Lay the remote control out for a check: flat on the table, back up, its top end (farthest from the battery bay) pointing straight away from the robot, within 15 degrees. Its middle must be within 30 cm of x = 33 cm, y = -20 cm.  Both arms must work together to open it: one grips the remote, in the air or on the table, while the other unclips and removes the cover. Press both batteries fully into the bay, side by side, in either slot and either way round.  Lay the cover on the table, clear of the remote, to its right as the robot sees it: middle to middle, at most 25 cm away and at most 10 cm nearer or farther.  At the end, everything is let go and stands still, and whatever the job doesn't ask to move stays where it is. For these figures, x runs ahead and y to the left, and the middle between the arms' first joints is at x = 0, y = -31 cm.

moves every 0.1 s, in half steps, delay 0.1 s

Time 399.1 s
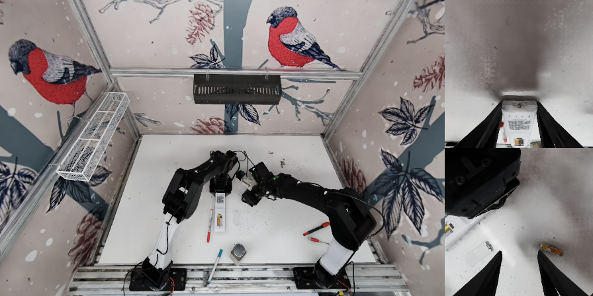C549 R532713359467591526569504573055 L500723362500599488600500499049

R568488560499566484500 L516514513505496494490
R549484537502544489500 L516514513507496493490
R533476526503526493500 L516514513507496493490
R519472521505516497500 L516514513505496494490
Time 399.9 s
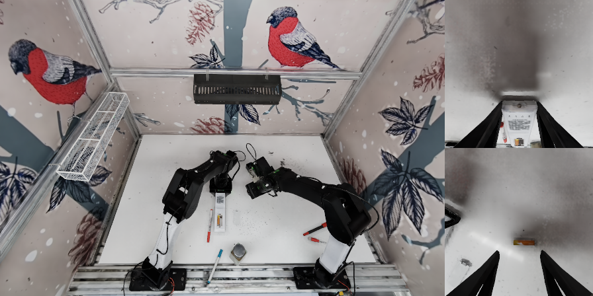C549 R541714366484593532588499547061 L500723362500599488600500499049

R508482509 L516514513505496494490
R504488502 L516514513505496494490
R500490500 L516514513505496494490
R498490501 L516514513505496494490
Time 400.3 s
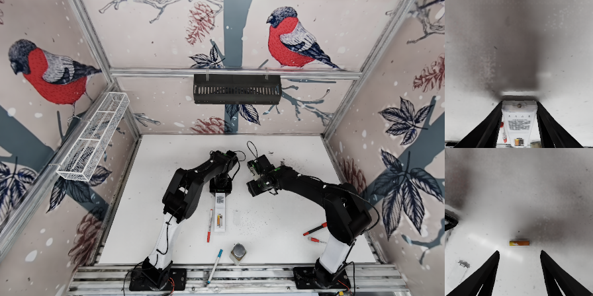C549 R542713368486593533589497545061 L500723362500599488600500499049

R497490502 L516514513505496494490
R497490502 L516514513507496493490
R497490502 L516514513505496494490
R497490502 L516514513505496494490
R497492502 L516514513507496493490
R497494502 L516514513505496494490
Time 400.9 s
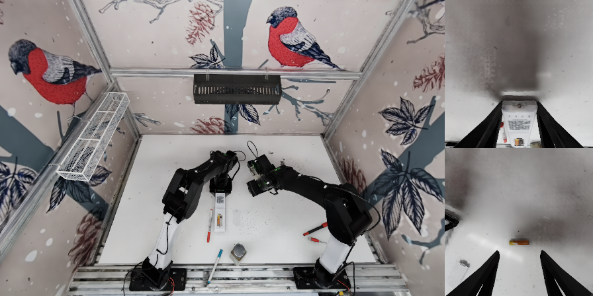C549 R542712368486593533589497545061 L500723362500599488600500499049

L516514513505496494490
L516514513505496494490
L516514513505496494490
L516514513505496494490
R498516504 L516514513505496494490
R495528506 L516514513505496494490
R494538509 L516514513507496493490
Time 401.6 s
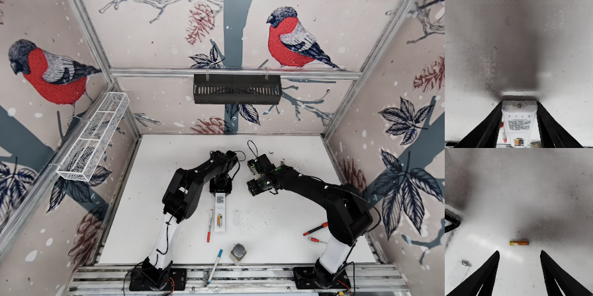C549 R542712368485593534589497545061 L500723362500599488600500499049

R496544505 L516514513505496494490
R498552501 L516514513507496495490
R502560496493498497500 L516514513505496494490
R504564492492498496500 L516514513505496494490
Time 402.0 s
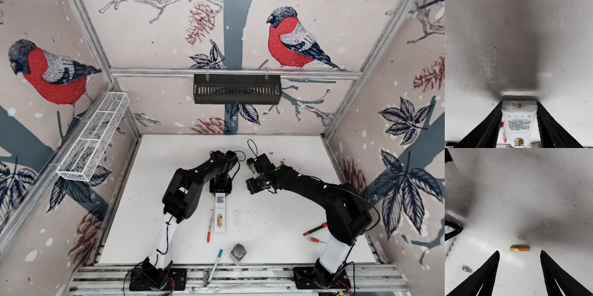C549 R540711371483591538589498545061 L500723362500599488600500499049

R505566489491498497500 L516514513507496493490
R506564491489498495500 L516514513505496494490
R506562491491498497500 L516514513505496494490
R508556490492498496500 L516514513505496494490
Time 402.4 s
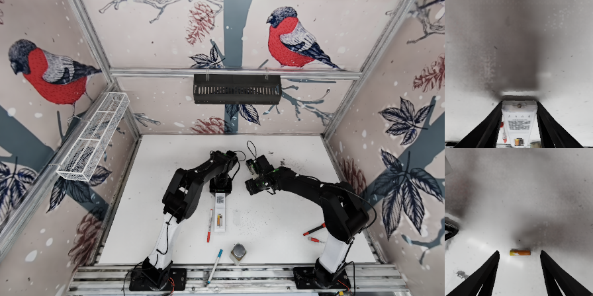C549 R540715371483591538589498546061 L500723362500599488600500499049

R508550487492498496500 L516514513505496494490
R508548487489500495500 L516514513505496494490
R508546487489500495500 L516514513505496494490
R508546487489500495500 L516514513505496494490
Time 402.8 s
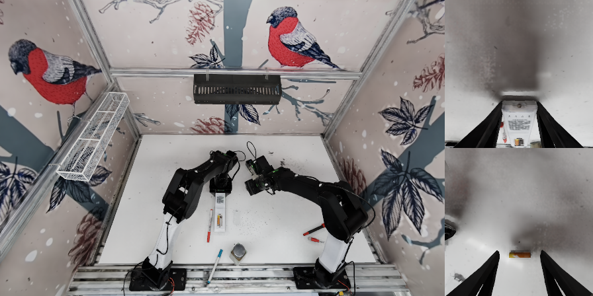C549 R540716372483591538589497546061 L500723362500599488600500499049

R508544487489500495500 L516514513507496493490
R508538487492500496500 L516514513507496493490
R507526488493500497500 L516514513505498494490
R503510493 L516514513505498494490
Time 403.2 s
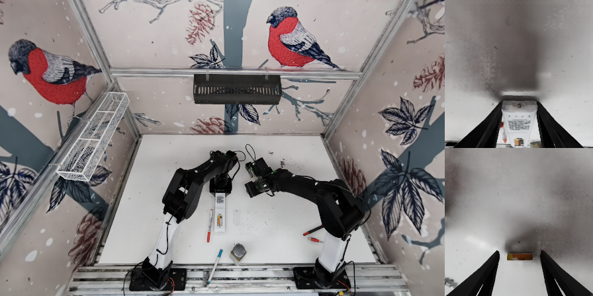C549 R541720370485593534589497546061 L500723362500599488600500499049

R498500501 L516514513505496494490
L516514513505496494490
L516514513505496494490
L516514513507498493490
R498500501501500502474 L516514513507498495490
R498498501501500502474 L516514513505498494490
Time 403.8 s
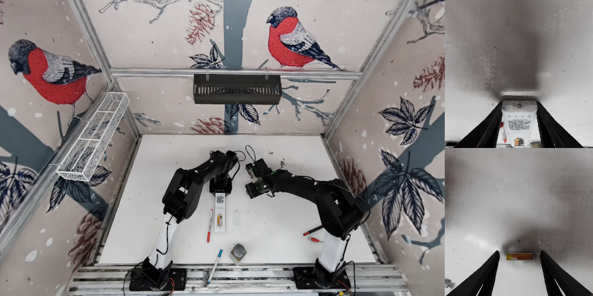C549 R541721370485593534589497546055 L500723362500599488600500499049

R498498501501500502486 L516514513505496494490
R500500500500500500494 L516514513507498493490
R500500500500500500494 L516514513507496493490
R500500500500500500494 L516514513505498494490
R500500500500500500504 L516514513505498494490
L516514513505496494490
L516514513505496494490
L516514513508498494490
L516514513507498493490
L516514513505498494490
L516514513505496494490
L516514513505496494490
L516514513505498494490
L516514513505498494490
L516514513507496495490
L516514513505496494490
L516514513505498494490
R498480501 L516514513505498494490
R498462501 L516514513505498494490
R488436489499488503500 L516514513507496493490
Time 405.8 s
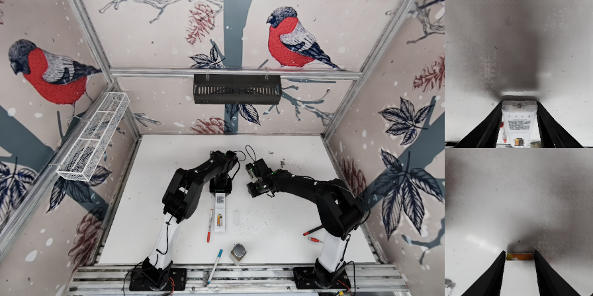C549 R541721370485593533589498546042 L500723362500599488600500499049

R476410475498476508500 L516514513507498493490
R455414448499454516500 L516514513505498494490
R439424428498436521500 L516514513505498494490
R418442408498422526500 L516514513505498494490
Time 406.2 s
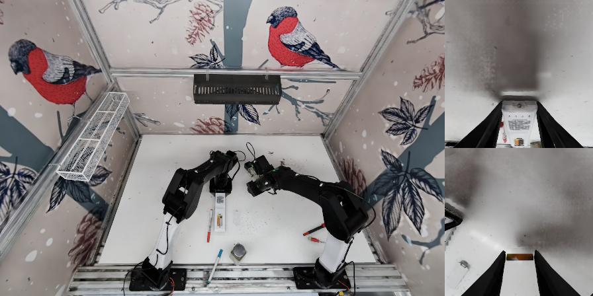C549 R538714367478593530583502555042 L500723362500599488600500499049

R407462392498414528500 L516514513505498494490
R396474380498412528500 L516514513505498494490
R384472381501412533500 L516514513507498493490
R375464385503418537500 L516514513505498494490
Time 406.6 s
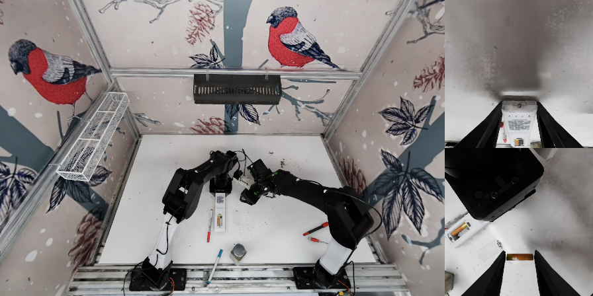C549 R525711353458590514555513582042 L500723362500599488600500499049

R373464386504422538500 L516514513505498494490
R389474392502430535500 L516514513505498494490
R403486397500436532500 L516514513505498494490
R436512428498456521500 L516514513505498494490
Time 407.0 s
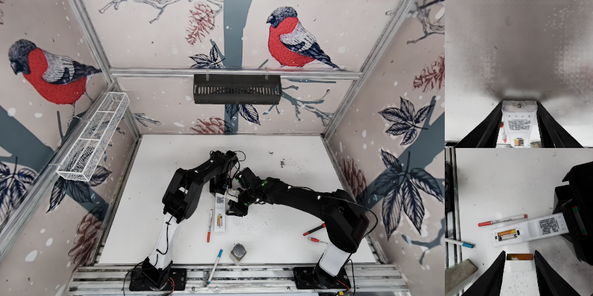C549 R506707337442581497519517597042 L500723362500599488600500499049

R462532456497472514500 L516514513505498494490
R483526475498486508500 L516514513505498494490
R491514484499490506500 L516514513505498494490
R492498488499494506500 L516514513505498494490
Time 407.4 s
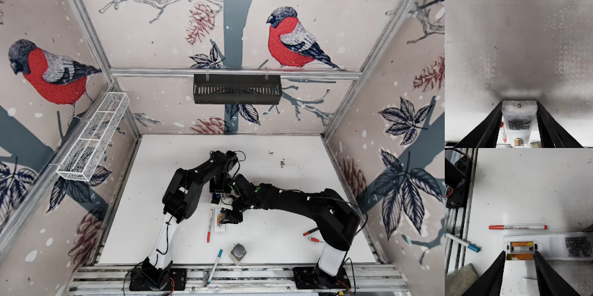C549 R501712331438578488505519598042 L500723362500599488600500499049

R492494488499494506500 L516514513505498494490
R494496487498494504500 L516514513505498494490
R495498486498494504500 L516514513505498494490
R497498488497494502500 L516514513505498494490
